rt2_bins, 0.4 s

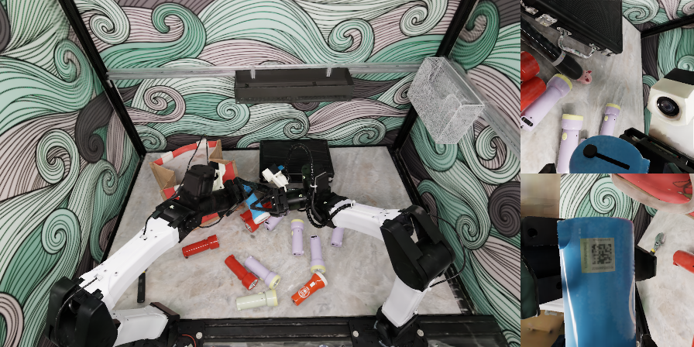R 279 52 226, -15 98 -10, 38 -4 -92, 42. L 316 76 244, 56 -67 -48, 0 -58 81, 64. Camera -161 25 879, 66 2 -75, -1 -100 -3

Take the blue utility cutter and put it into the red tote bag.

0 128 128 128 128 128 128 206 128 128 128 128 128 128 75
